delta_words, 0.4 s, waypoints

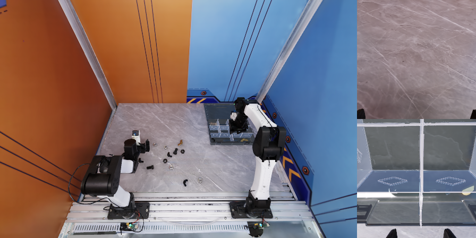R 357 774 540, 0 100 -1, 100 0 0, 45. L -250 805 500, -2 44 90, 100 5 0, 95. Camera 875, 0 76 65, 100 0 0

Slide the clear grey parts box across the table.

R down 54 near 6 ccw 1 open 35 L right 0
